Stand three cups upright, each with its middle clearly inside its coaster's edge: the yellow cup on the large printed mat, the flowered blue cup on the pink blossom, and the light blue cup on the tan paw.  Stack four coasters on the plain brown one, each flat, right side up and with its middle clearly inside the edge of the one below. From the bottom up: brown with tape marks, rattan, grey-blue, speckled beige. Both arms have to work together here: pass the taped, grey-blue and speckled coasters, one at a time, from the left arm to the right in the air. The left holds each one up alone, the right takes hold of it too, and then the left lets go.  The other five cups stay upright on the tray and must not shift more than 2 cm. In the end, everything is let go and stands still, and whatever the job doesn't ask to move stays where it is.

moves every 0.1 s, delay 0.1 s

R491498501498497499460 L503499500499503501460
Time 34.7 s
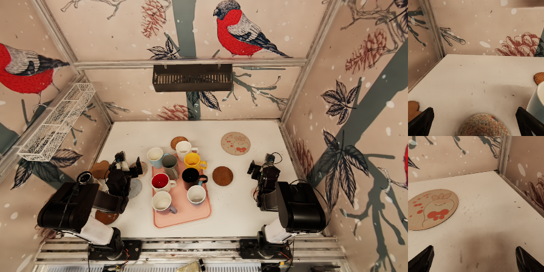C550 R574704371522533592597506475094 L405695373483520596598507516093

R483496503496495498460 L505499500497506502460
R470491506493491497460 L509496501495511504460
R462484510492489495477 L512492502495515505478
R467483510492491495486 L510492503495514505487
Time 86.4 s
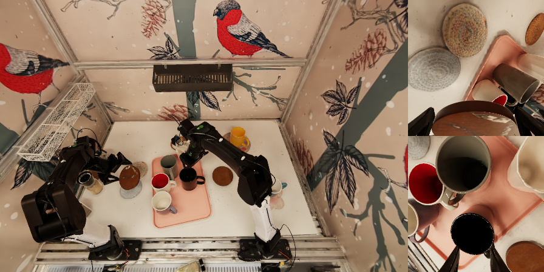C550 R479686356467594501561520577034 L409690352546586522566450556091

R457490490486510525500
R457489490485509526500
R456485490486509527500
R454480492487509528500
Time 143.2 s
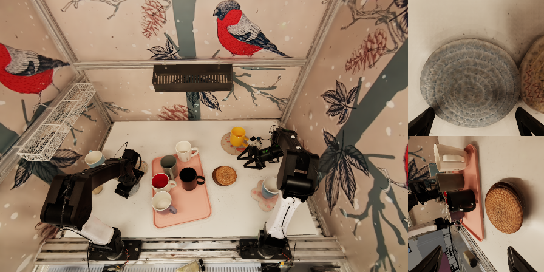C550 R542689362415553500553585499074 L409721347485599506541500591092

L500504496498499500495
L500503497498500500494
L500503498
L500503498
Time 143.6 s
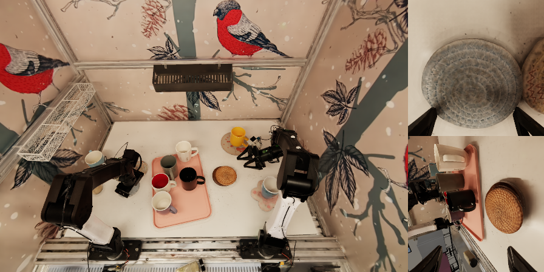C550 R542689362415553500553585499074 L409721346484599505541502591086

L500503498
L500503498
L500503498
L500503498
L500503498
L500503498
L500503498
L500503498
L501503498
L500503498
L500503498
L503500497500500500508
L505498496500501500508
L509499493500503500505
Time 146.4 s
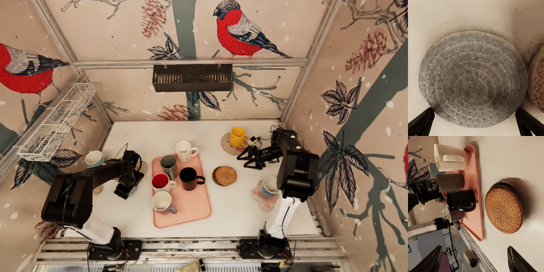C550 R542689362415553500553585499074 L409722345484599504543504590092

hold
hold
hold
L501499501501500499495
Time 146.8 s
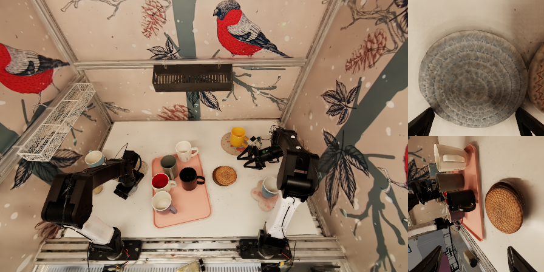C550 R542689362415553500553585499074 L408722345484599504544504590092

L501499500501500499495
L501499500501500499493
L501500500501500499494
L501500500501500499495
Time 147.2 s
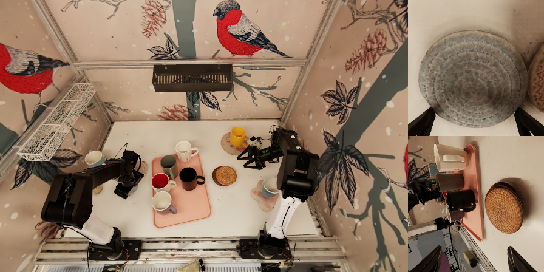C550 R542689362415553500553585499074 L408722345484599504544504590090

L501500499501500499507
hold
hold
hold
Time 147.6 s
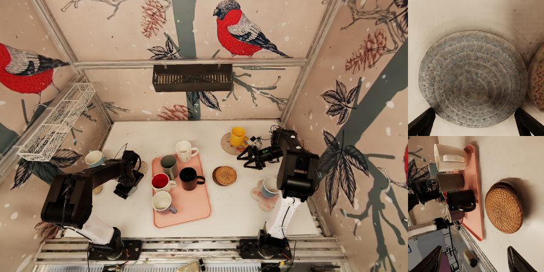C550 R542689362415553500553585499074 L408722345484599504544503590090

hold
hold
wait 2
R489498498501499501495 L499497497
R479497497502498501495 L497494494
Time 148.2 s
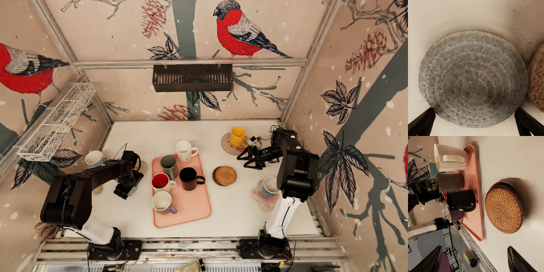C550 R542689362415553500553585499074 L408722345485599505544502590090

R466495494503497502493 L496490493
R455491491504497503493 L495488494
R451485492506497504493 L494487494
R452482495507499504493 L495486495498501502500
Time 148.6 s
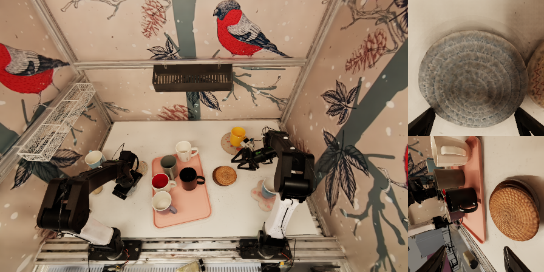C550 R533691359416554496554584501064 L408720344487599506544500590090

R452483498507499505493 L495483497499502503500
R452485497506499505493 L497479499500503503500
R464487499505500505493 L497480503501503503500
R464486499506500505493 L497483504503506503500
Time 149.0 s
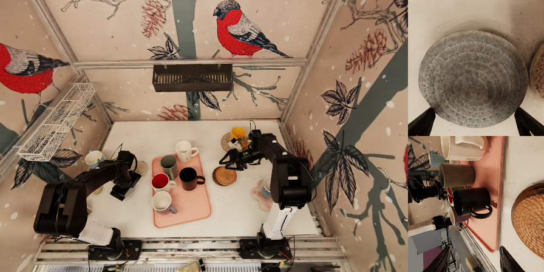C550 R518689357415553494553585507055 L408717342487599505545502589090

R462484499506500506493 L498486504503509503500
R455483497507499506493 L498488503504511503500
R463483497507499506493 L498491502503509503500
R463483499507499506493 L498493500503511503500
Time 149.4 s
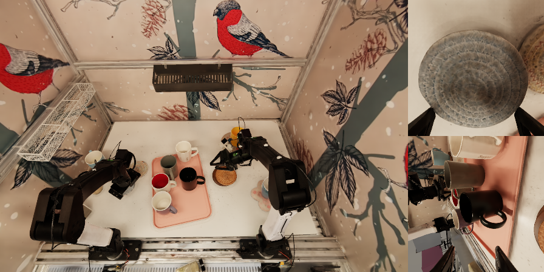C550 R507688356415552493551585510045 L408714343487599510551498586090

R461483499507499506493 L498493500504514503500
R455482498508498506495 L499491501506516503500
R463484497508498505500 L499491504506513503500
R465483499509500504500 L498491505506513503500
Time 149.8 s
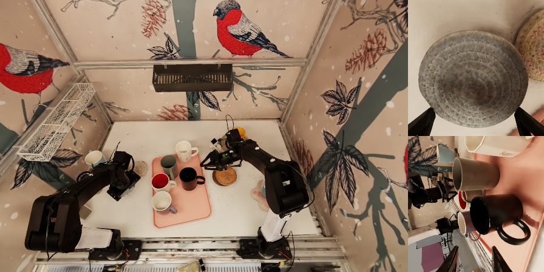C550 R495686354413549491548587513037 L408712341488598514561496579090

R464484501509500504500 L498492506506514503500
R458483500510500504500 L499492505507516503500
R464484500510500504500 L499492506507513502500
R464484502510500504500 L499491507507513502500
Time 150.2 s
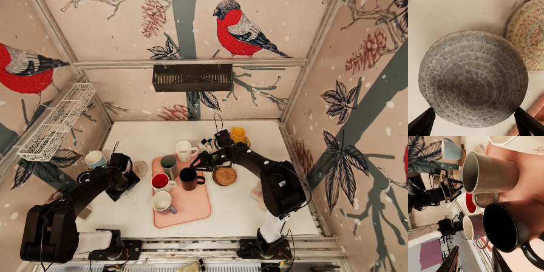C550 R484685352413548490546587517037 L408711340490598519571493570090

R462485505510501504500 L499491508507514502500
R455484505510500505500 L499490507508516503500
R461485506510500505500 L499491507507513503500
R460484507510500505500 L499491508508513503500
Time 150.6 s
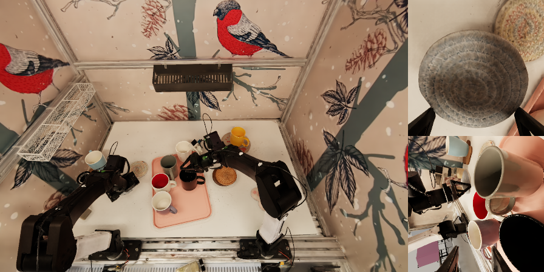C550 R473684349413547489544587521037 L408710340493597525579490560090

R458483508510501505500 L499491509508514502500
R451481507511500506500 L499490508509516502500
R460482505510500506500 L500490509508513502500
R460482505510500506500 L501489510509514503500
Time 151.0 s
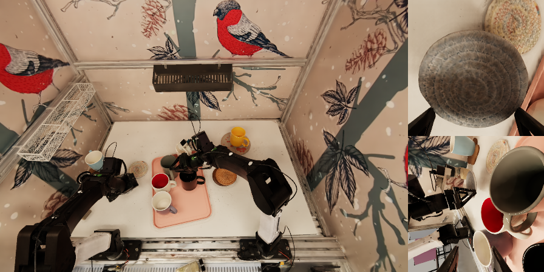C550 R462683348413547488543587526037 L408708339497595530586487549090

R458482506510501506500 L501489509509515503500
R450481506511500507500 L500489509510516503500
R459482504510500507500 L499489510509513502500
R459487503508501507500 L500489510509514502500
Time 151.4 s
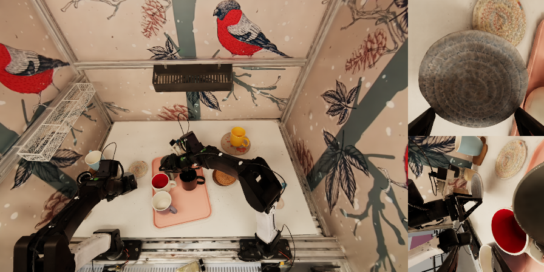C550 R450682347412546487541586530037 L409707339501594535592485537090

R459491505508502506500 L501488510509516502500
R455493506508502506500 L501488509510517503500
R464490504508502506500 L501489510509514503500
R469489504507502507500 L501488510510517503500
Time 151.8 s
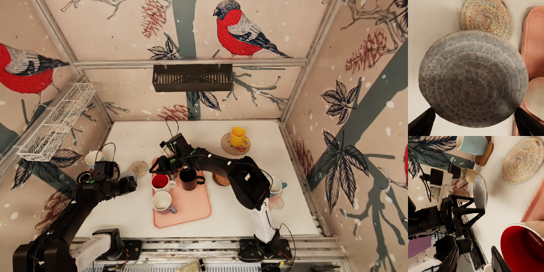C550 R440685346413547486541586532037 L409705338506592539596483524090

R473487507507503507500 L501486510511519502500
R475486509507503507500 L501487510511517502500
R480485506507502507500 L503485509512520502500
R486483505506502507500 L504485508512523502500
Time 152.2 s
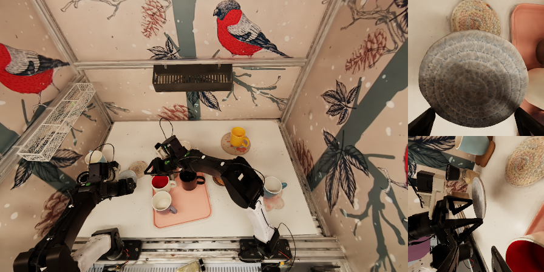C550 R435687346413547487541585532037 L409704338512589543598482509090

R488481506507502507500 L503484508513526503500
R489481507507502507500 L505483507514528503500
R489481506507502507500 L507483506514529503500
R489481506507502507500 L507481505514530502500
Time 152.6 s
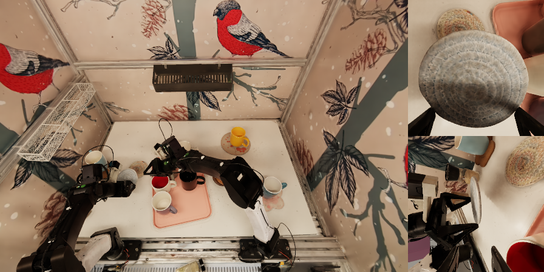C550 R434687346413547487541585532037 L409702338522585547598483487090

R490482505506501507500 L506483506512523502500
R492485504505501506500 L506481507512523502500
R495489503503501504500 L506480508513524502500
R498493502 L504480509512521502500
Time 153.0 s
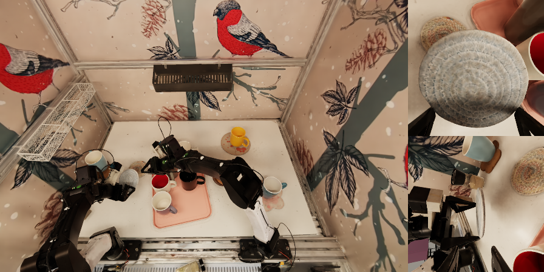C550 R432684347411544490538585536037 L410700337532582548592484465090

R500496500 L504481509511518501500
R500498500 L504483509509513501500
R500498499 L502485509507509501500
L501487509506506501500
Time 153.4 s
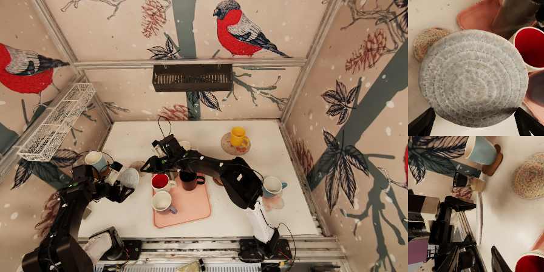C550 R431683348410543491537586536037 L411698337539579547586487452090

L500488509505504500500
L499488509505502500500
L499488509504502500500
L499489508504501500500
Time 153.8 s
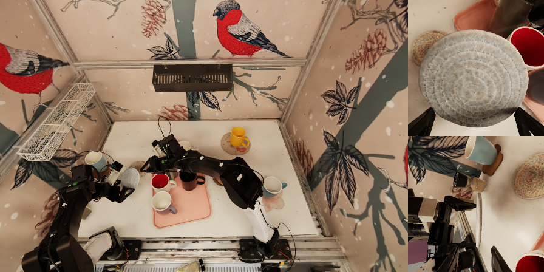C550 R431683348410543491537586536037 L411697338540578548585488449090

L500493506
L500498502
hold
hold
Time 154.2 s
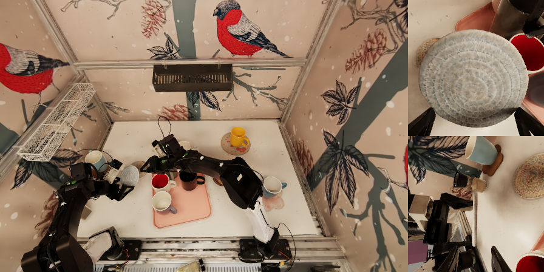C550 R431683348410542491537586536037 L411695339541577549584489448090

hold
R495502499
R489504498498500500500
R485507497
R484514498497501498500
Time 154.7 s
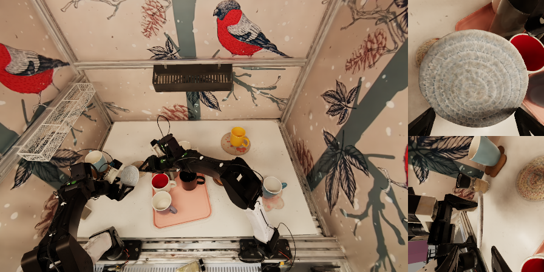C550 R430680347409541491535586537037 L411695339541577549584489448090

R487523500497501497500
R489525502497502497500
R491523502497502497500
R490519503498501498500
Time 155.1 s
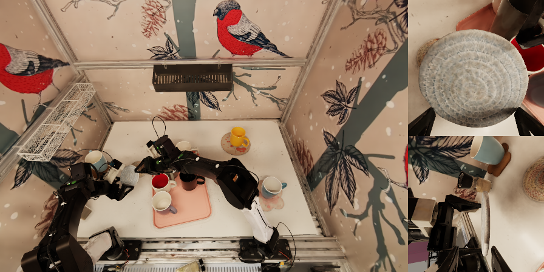C550 R426682346409541490536586535037 L411695339540577550585489448090

R489516503
R490516503
R494517502
R496517502
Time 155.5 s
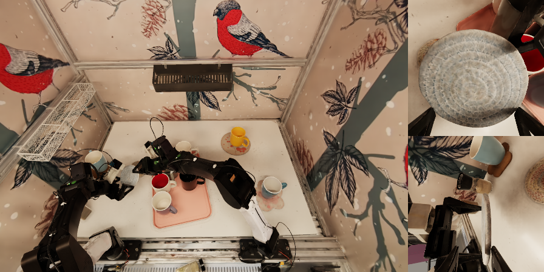C550 R423683346409541490536587535037 L411695339540577550585489448090

R497516502499501498495
R498516503499501498495
R498516503499501498493
R498515502499501498493
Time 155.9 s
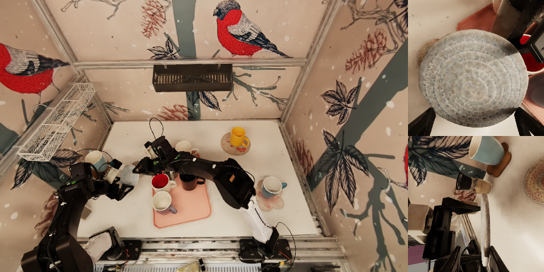C550 R423683346410542491536587535032 L411695339540577550585490448090

R498513502499500499493
R498508501500500500493
R499502501500500501493
R499498500501500501493
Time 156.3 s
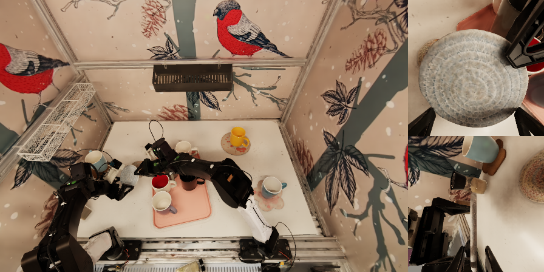C550 R423687347410543491538586534022 L411695339540577550585490448090

R500499500500500500493
R501500499500500500493
R501500499500500500494
R501500500500500500495
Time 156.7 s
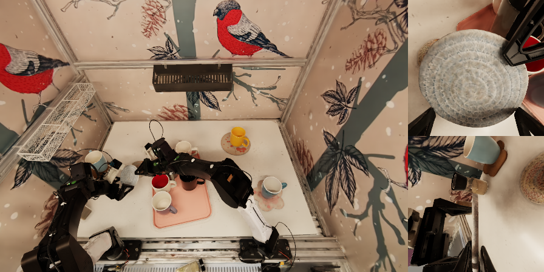C550 R422687347410542491537586534012 L411695339540577550585490448090

R501501499500500499495
R501501499500500499495
R501500499500500500495
R501500499499500500495
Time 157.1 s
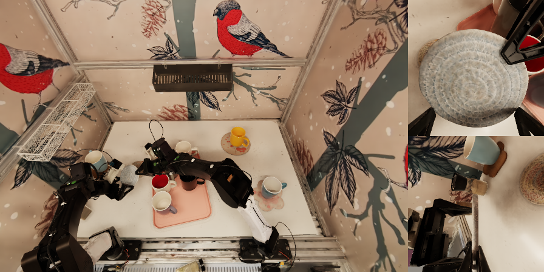C550 R422687347410543491537586534005 L411695340540577550585490448089

R501500498499499500495
R501500498499499500495
R501500498499499500507
hold
R501500498
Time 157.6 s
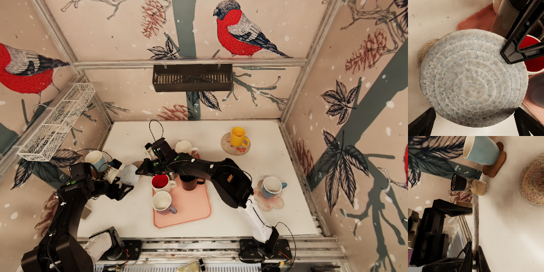C550 R422687347410543492538586534005 L411695340540577550585490448089

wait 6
L500500500500501500514
hold
hold
hold
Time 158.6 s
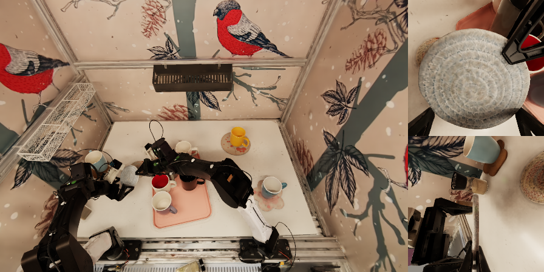C550 R422687347410542490537587534005 L411696339541577549585488448092

L500498502
L500498502
L500498502
L500498502
R508494502 L495497495
R517489503 L491496488
R529482504 L491497489500501502500
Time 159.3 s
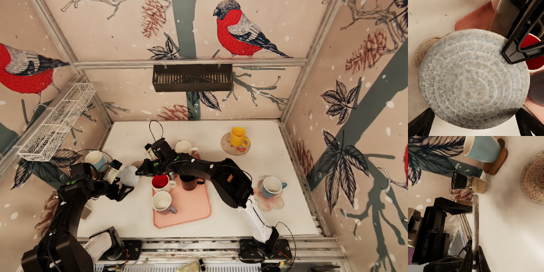C550 R423687346410543490537587533005 L411696338541577549584488447092

R539473505501501500500 L493497494500502504500
R540466508502501502500 L499499497499504504500
R541467509502502502500 L501503498497504504500
R542475508501502501500 L502506500495503504500
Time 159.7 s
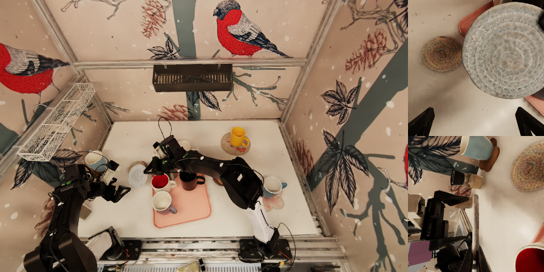C550 R434683347411544490539587531005 L408694337540577550584491446092

R545484506500502499500 L502507502494503505500
R532490504 L501506502495502504500
R532491504500501499500 L499506504495501505500
R535490504500501500500 L499507507495501506500
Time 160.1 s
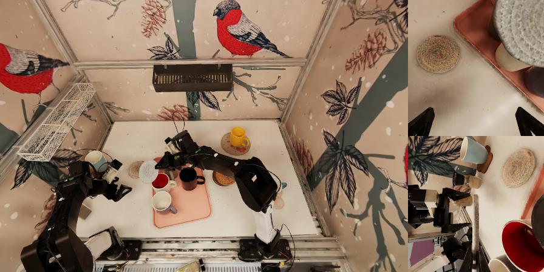C550 R446679350411544492541587528005 L409696338540580545581492443092

R543490504499502499500 L501507510495502507500
R533489505 L499506508496501506500
R533487506500502500500 L499508512495502508500
R535490503500501499500 L499510517494503510500
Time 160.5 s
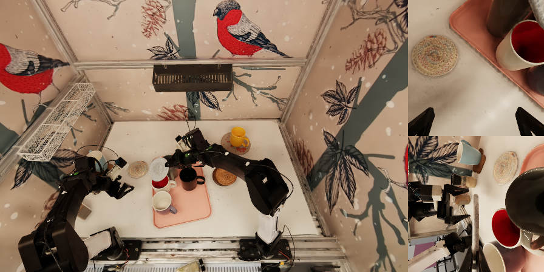C550 R457677352411545494542587524005 L411697341538583540579493438092

R543493501498501498500 L502513523492505512500
R534493502 L499510517494502510500
R534492502499501499500 L497510517494502511500
R536494500498500498500 L498510517494502512500
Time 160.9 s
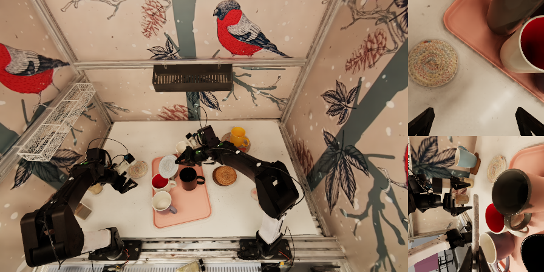C550 R469675354411546496544587521005 L413700347535588532573495432092

R543494499497500498500 L500512521492505513500
R534495500 L500511514493503510500
R535495499498500498500 L497511514493502511500
R536497497497500498500 L498511514493503512500
